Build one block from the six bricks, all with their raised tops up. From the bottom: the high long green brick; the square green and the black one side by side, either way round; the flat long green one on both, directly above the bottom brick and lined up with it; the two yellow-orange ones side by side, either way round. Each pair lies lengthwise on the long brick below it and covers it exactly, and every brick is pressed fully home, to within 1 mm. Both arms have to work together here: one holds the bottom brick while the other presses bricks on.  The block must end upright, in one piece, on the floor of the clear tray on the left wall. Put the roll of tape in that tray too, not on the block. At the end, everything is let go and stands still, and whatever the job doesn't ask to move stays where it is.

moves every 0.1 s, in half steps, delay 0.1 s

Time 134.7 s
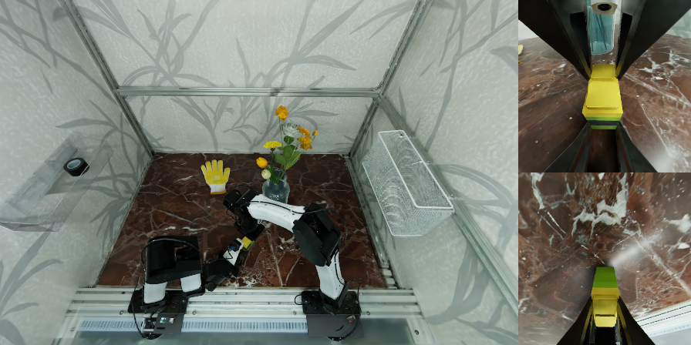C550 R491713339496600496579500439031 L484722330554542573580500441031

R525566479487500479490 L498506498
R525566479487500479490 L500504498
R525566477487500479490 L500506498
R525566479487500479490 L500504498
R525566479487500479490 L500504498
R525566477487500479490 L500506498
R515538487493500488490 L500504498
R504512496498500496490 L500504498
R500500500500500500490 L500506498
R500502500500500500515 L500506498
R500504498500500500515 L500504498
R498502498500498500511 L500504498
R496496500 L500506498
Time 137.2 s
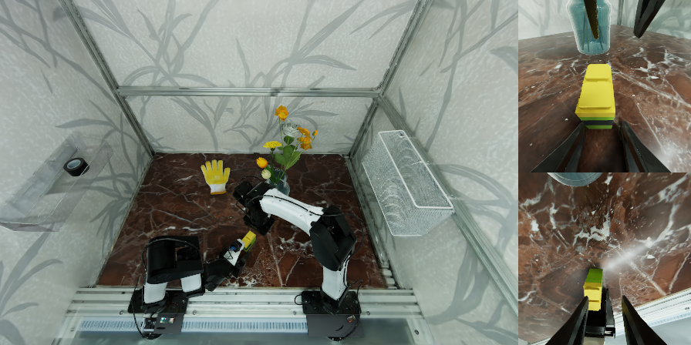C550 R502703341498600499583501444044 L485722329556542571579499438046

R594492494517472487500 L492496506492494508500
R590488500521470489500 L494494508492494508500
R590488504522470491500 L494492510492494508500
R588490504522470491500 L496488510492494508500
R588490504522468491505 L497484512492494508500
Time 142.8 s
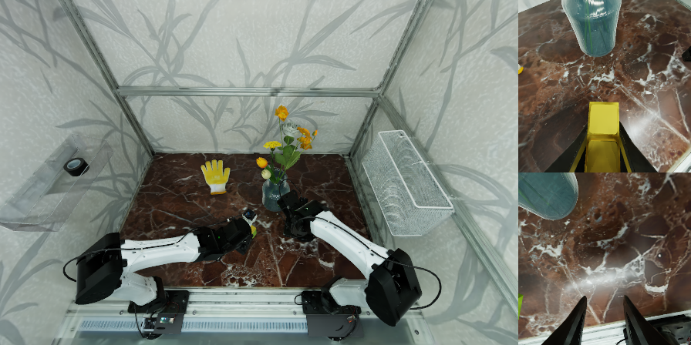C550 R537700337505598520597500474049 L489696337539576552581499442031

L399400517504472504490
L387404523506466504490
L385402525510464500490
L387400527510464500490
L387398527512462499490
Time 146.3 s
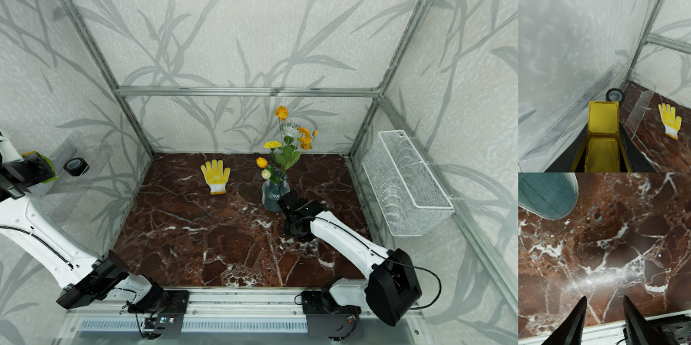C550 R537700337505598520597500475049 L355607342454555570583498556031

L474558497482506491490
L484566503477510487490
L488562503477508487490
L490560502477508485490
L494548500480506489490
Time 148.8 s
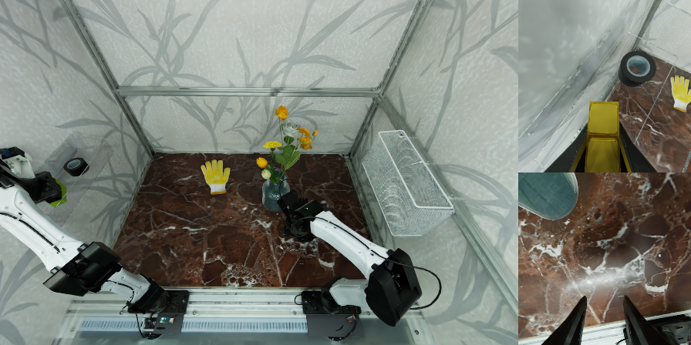C550 R537700337505598520597500475049 L351629339468579553585499552031

hold
hold
hold
hold
hold
L502502500498500498516
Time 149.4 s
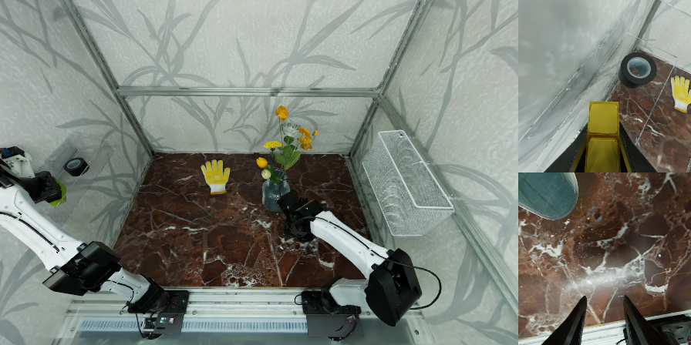C550 R537700337505598520597500475049 L350629340468578553586499552031

L502502500498500498516
L502502500498500498512
L504494496
L506490494
L504488494
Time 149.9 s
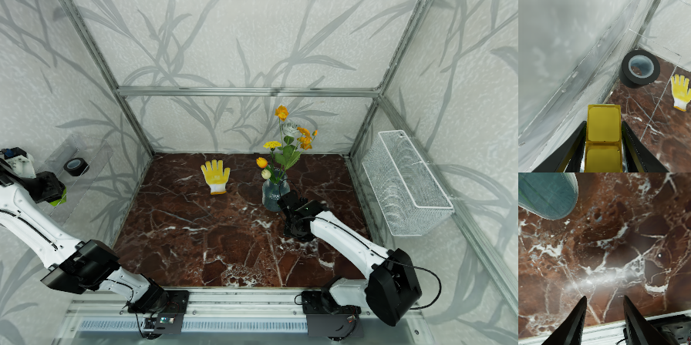C550 R537700337505598520597500475049 L350630340470580552586498551045

L506464492514496511500
L508438490525496517500
L519416485535496522500
L527408485541498524500
L544426492537506518500
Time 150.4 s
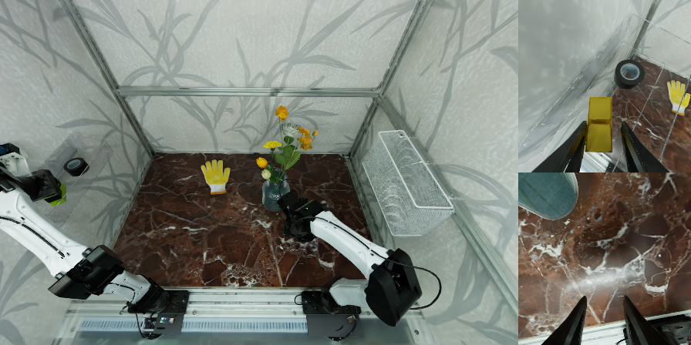C550 R537700337505598520597500475049 L353622338464572560586500552045

L560444501531514513500
L552462506524516507500
L559476513516520503500
L561486517510522500500
L567496519504522498500
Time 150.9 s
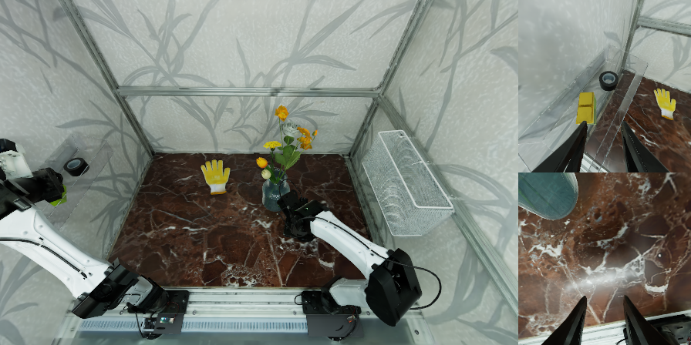C550 R537700337505598520597500475049 L366612337465558574590500544045

L548500512502516498500
L542504506500512496500
L534506504500510496500
L536506504500510496500
L534504502500508498500
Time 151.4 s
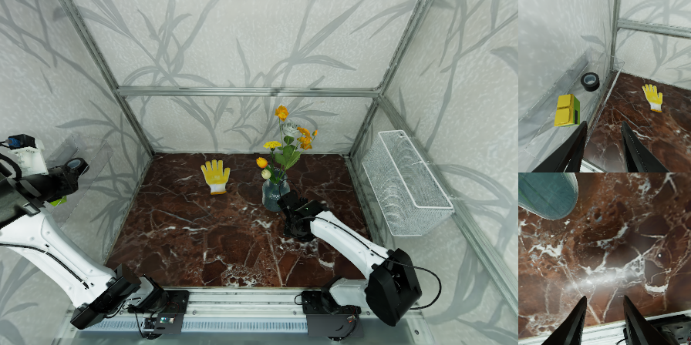C550 R537700337505598520597500475049 L374611339472557577594500534045

L528506501500506496500
L522508503500504496500
L514510503498502496500
L514510503498502496500
L512508501
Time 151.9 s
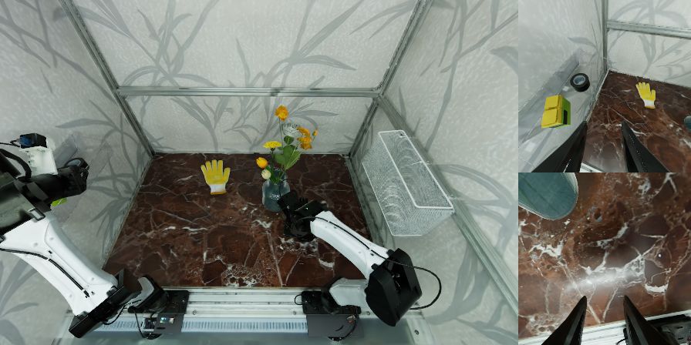C550 R537700337505598520597500475049 L380610340477556579596500528045

L508508500498500498500
L504508498
L498508498
L496508500
L496508500
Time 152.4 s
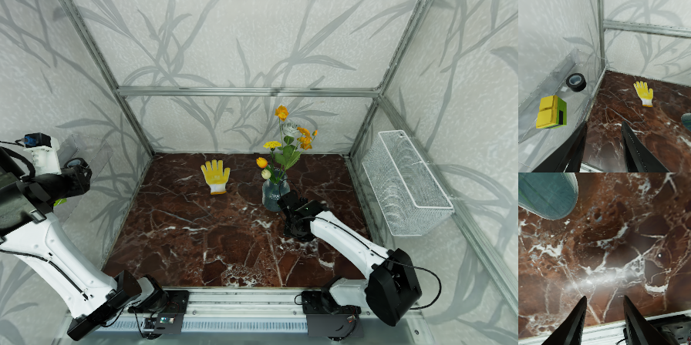C550 R537700337505598520597500475049 L382610340479557580596500526045

L494508500
L494506500
L496504500
hold
hold
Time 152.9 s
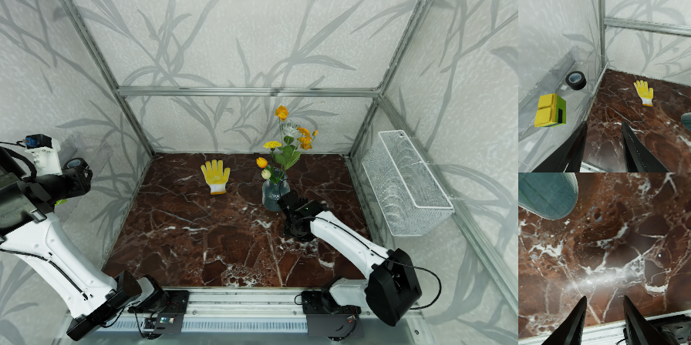C550 R537700337505598520597500475049 L382612340478558579596499527045

L498496502
L498496502
L498496502
L498496502
L498496502
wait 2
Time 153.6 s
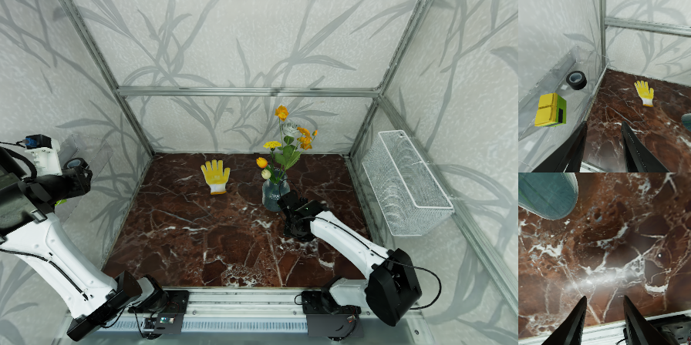C550 R537700337505598520597500475049 L382612340478558579596499528045

hold
hold
hold
hold
hold
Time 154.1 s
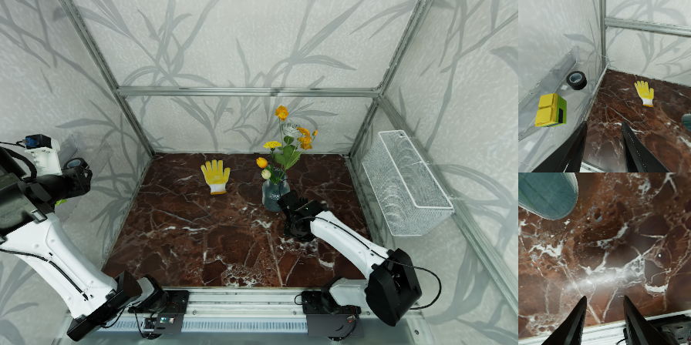C550 R537700337505598520597500475049 L382612340478558579596499528045

done
